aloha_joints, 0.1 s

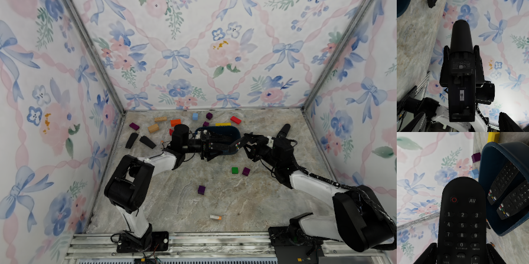R joints 17 75 30 30 -17 99, 360 -146 177, 80 54 -26, -35 6 -93, 44. L joints -28 102 54 36 58 -100, 325 -27 203, 6 -99 -10, 33 -7 94, 76. Camera -118 68 882, 61 0 -80, -3 -100 -2
[-0.482, 1.780, 0.950, 0.634, 1.014, -1.740, 0.79, 0.300, 1.303, 0.520, 0.516, -0.294, 1.733, 0.46]

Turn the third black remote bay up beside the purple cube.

[-0.492, 1.796, 0.957, 0.660, 1.009, -1.740, 0.79, 0.302, 1.302, 0.521, 0.550, -0.307, 1.728, 0.00]
